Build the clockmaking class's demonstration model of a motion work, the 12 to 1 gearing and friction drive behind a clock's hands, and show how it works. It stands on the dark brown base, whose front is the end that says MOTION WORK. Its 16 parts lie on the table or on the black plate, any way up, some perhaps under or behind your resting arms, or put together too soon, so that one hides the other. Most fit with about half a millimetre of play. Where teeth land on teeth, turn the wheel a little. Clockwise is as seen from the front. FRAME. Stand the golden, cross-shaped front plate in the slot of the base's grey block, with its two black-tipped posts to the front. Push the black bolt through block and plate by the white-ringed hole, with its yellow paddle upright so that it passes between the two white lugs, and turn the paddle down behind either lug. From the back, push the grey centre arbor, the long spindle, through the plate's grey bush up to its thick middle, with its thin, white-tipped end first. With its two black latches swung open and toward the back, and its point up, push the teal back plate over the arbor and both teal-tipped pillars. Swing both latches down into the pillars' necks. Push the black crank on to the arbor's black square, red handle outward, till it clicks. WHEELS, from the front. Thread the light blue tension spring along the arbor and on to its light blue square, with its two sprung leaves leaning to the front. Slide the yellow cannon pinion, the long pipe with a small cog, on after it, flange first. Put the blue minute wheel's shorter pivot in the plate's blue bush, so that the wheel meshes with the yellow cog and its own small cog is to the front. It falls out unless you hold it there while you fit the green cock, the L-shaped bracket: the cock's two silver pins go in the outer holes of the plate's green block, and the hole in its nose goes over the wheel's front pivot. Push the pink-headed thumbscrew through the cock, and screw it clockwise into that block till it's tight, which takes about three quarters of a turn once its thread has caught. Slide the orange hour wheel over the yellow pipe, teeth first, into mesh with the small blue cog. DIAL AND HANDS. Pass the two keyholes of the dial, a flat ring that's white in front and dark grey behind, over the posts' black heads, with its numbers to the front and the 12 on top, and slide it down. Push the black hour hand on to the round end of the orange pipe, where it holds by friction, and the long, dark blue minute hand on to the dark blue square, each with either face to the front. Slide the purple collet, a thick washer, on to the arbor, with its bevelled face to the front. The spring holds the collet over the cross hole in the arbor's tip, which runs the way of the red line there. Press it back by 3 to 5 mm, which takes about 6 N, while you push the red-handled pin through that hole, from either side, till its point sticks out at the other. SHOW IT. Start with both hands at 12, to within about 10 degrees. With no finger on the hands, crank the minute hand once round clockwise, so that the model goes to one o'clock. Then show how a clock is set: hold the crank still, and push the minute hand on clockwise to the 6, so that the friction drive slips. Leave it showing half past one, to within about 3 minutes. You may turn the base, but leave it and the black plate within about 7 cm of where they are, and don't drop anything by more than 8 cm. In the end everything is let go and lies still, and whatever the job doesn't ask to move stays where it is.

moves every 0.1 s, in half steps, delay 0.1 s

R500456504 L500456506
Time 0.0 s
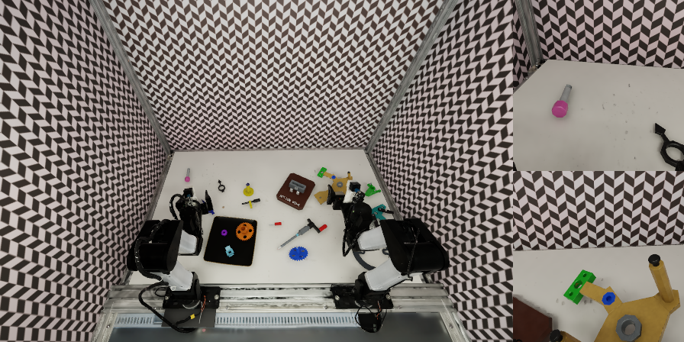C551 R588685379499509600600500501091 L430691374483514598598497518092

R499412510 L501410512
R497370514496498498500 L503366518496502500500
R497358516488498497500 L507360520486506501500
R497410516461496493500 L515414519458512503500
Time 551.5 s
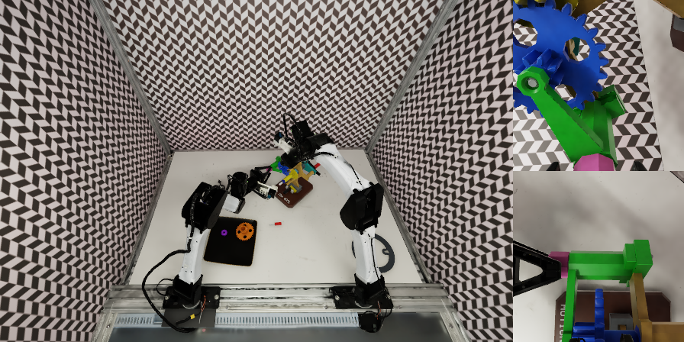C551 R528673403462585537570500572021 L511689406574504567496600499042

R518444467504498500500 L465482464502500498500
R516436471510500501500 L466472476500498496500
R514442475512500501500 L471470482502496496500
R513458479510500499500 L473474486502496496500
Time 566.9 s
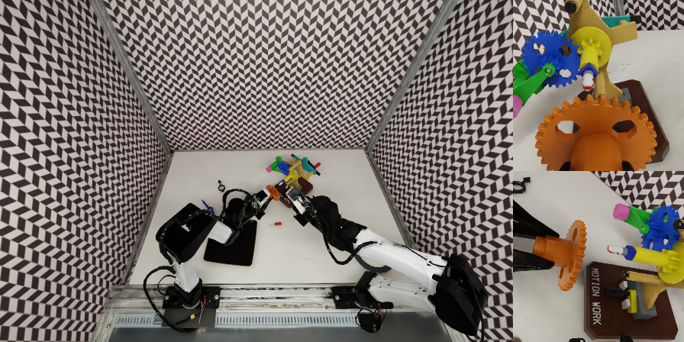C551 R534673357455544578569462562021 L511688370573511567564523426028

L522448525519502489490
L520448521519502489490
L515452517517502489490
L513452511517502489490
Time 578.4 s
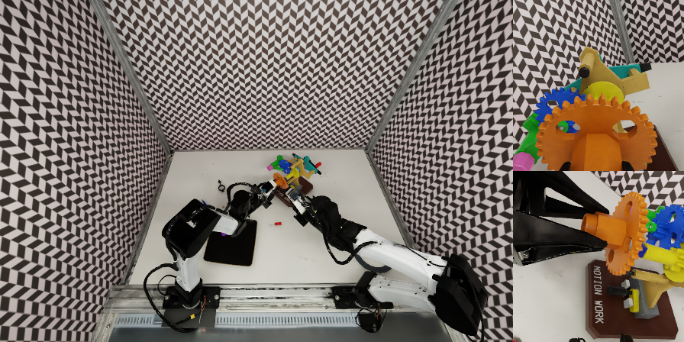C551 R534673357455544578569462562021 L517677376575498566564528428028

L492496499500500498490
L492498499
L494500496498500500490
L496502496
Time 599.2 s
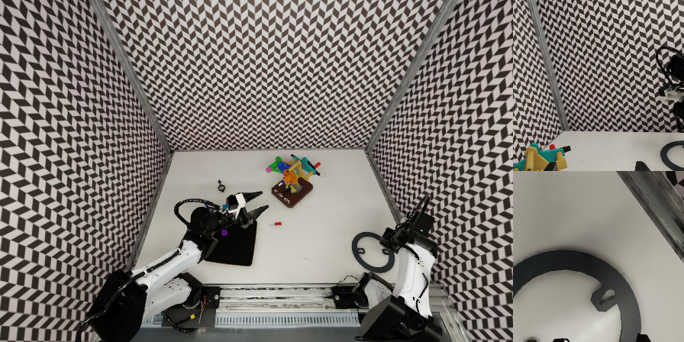C551 R626697319531590530580493440039 L504641337591475532537517409045

R476526440488526525500
R474526446490524525500
R474524446492526523500
R475522456493520521500
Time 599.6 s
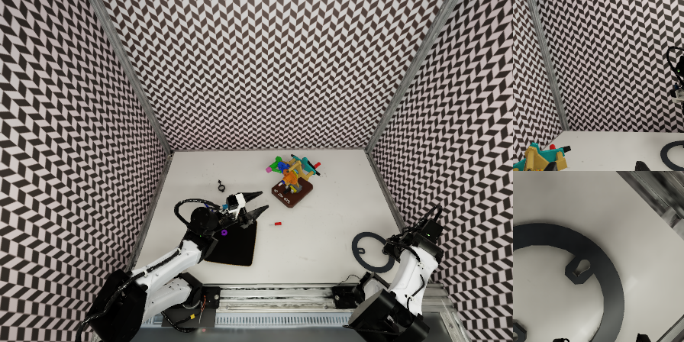C551 R626699310527594521569497428039 L504641337591475532537517409045

R476526468493514519500
R478530475495510516500
R478532479495508514500
R481530483497508512500
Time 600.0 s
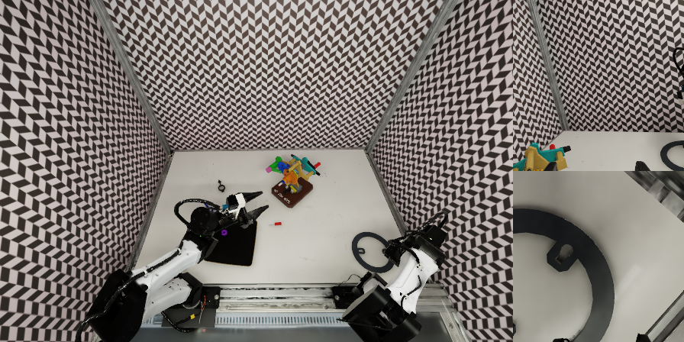C551 R625701306525595519565498424039 L504641337591475532537517409045

R485528485497508512500
R489526487499508510500
R491522489499508510500
R489516493499506508500
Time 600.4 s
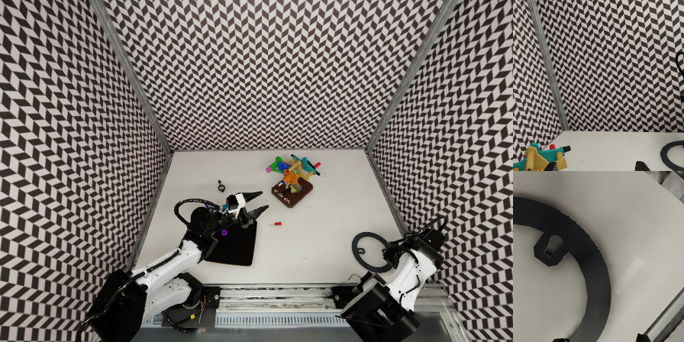C551 R624704304523596517562499421039 L504641337591475532537517409045

R490512497499504508500
R488512497499502508500
R488510495499502508500
R488510495498502506500
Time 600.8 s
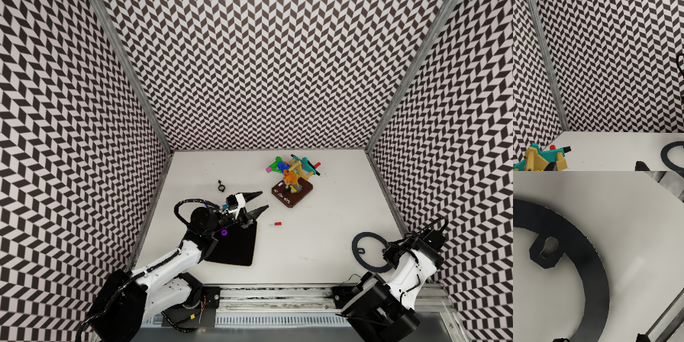C551 R624705304523596516561499421039 L504641337591475532537517409045

R488510495498502506500
R490508495
R492504497
R494502498
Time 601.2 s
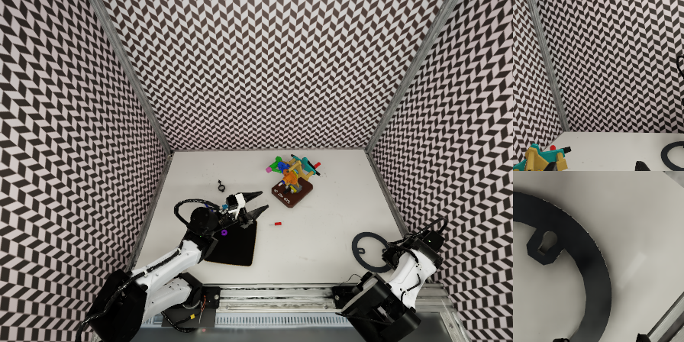C551 R623706304521596516560500420039 L504641337591475532537518409045

R496500498
hold
hold
hold
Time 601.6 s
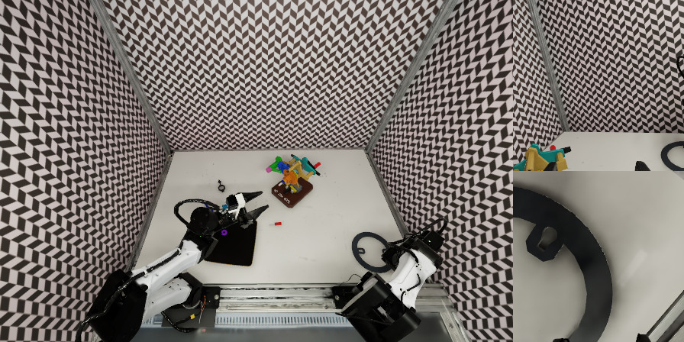C551 R623706304520597515560500420039 L504641337591475532537518409045

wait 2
R511512507504498496500
R519524515506498494500
R519522515506498494500
R521520517506498494500
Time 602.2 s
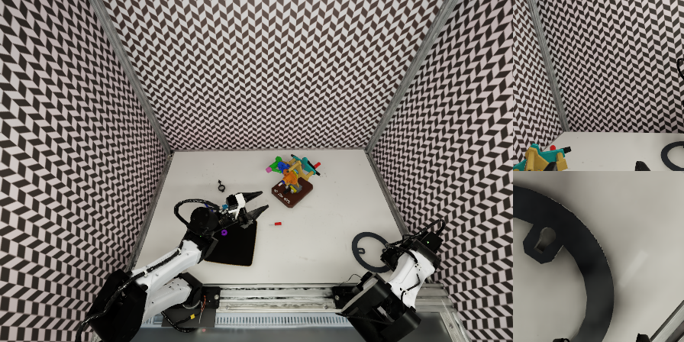C551 R623709304520597516560501420039 L504641337591475532537518409045

R523520516506498494500
R521522515506498494500
R517520511504498494500
R515516509504498494500
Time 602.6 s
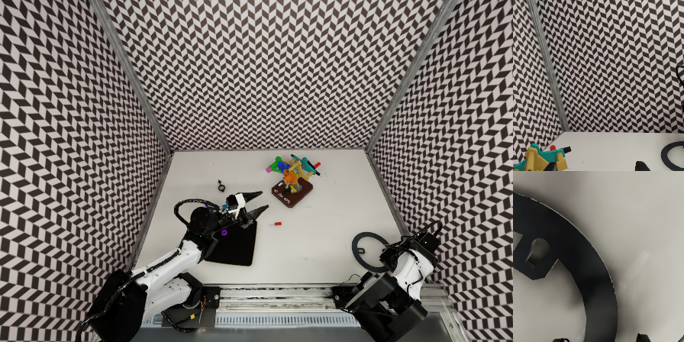C551 R624713305520597516560501420039 L504641337591475532537518409045

R511514507502498496500
R508516505
R506516504500498498500
R506514504
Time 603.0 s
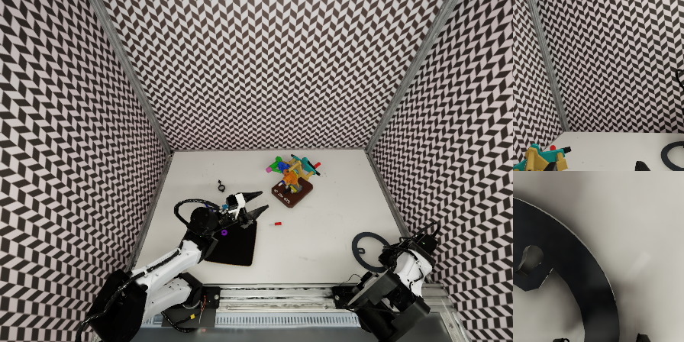C551 R624716305519597516560501420039 L504641337591475532537518409045

R508508503
R508502505
R508500505
R508500503
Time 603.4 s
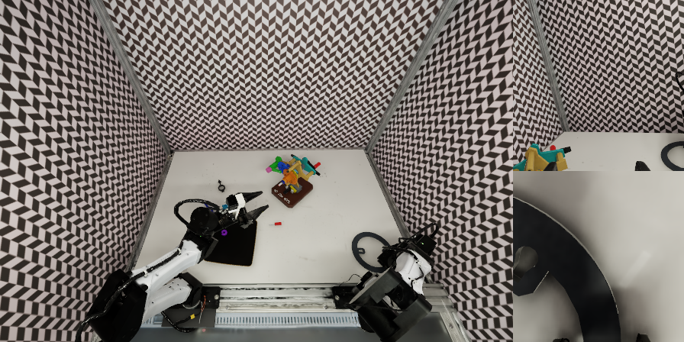C551 R624717305519597516560501420039 L504641337591475532537518409045

R508500503
R506500502
hold
hold
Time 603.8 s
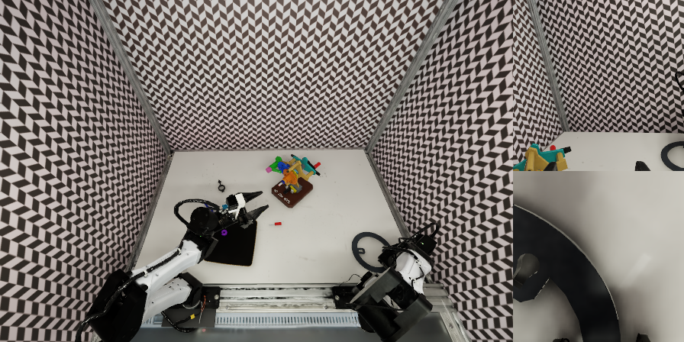C551 R625717305520597516560501420039 L504641337591475532537518409045

hold
hold
R500502498
hold
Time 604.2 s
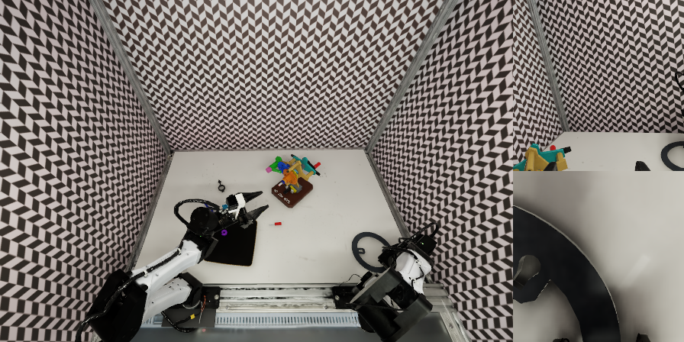C551 R625717306520597516561501420039 L504641337591475532537518409045

hold
hold
hold
hold
R500500500500500500462
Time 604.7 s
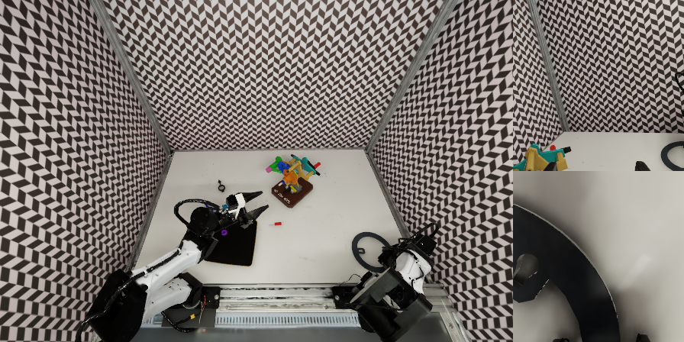C551 R625717305520597516561501420039 L504641337591475532537518409045

R500500500500500500462
R500500500500500502480
R500500500500500502480
R500500502500500500480
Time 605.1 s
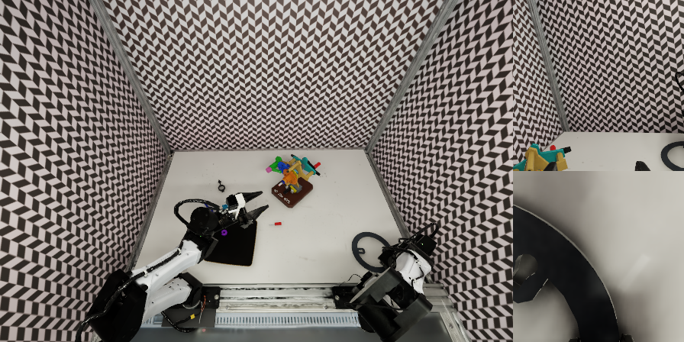C551 R625717305520597516560501420021 L504641337591475532537518409045

hold
hold
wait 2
R500478500 L523492508498500498487
R502454502 L545486517498498498487
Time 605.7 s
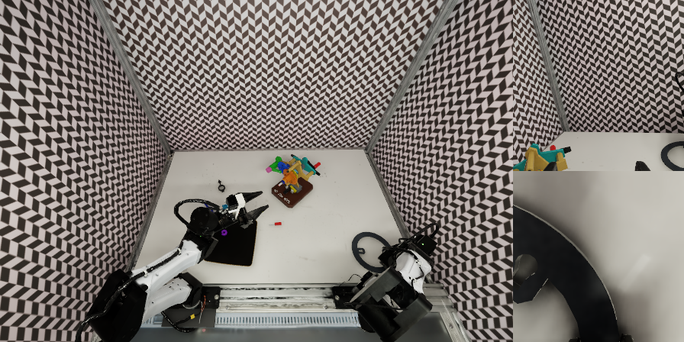C551 R625717305520597516560501420021 L504641337591475533537517409042

R492436523506496506490 L552480522500498498493
R483426547515492509490 L547464517506498498500
R475440548515492511490 L529464514508496495500
R458454555517492519490 L517472507506498498500
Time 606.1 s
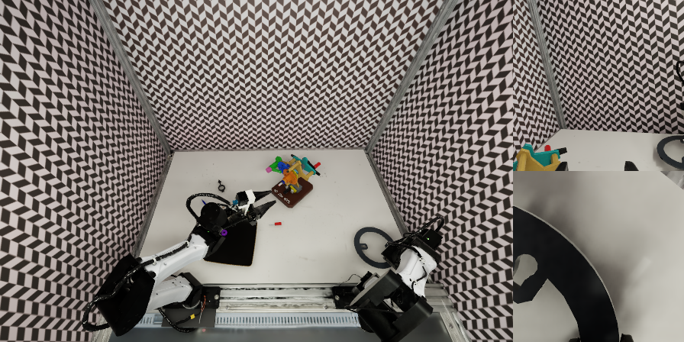C551 R625708310519596521563504423021 L512641340591476534538515409032

R448460560520492525490 L510482503
R445456572524490528490 L506480500
R441452576524490530490 L506480500
R435450577524490532490 L506482500
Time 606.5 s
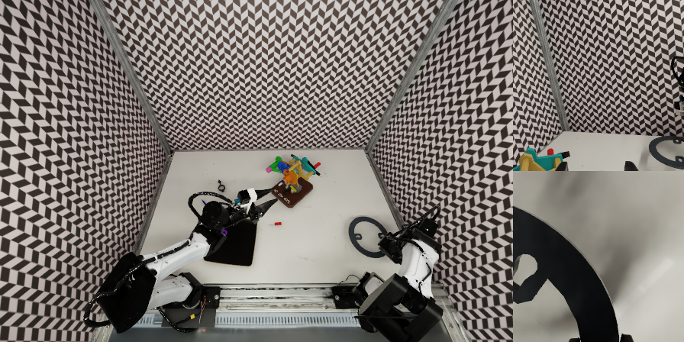C551 R619703319507595529567517428021 L512641341591476534538515409032

R431452573522490533490 L506482500
R427452567520490535490 L506486498
R422452564518490535490 L506494498
R422452562517488535490 L504500498
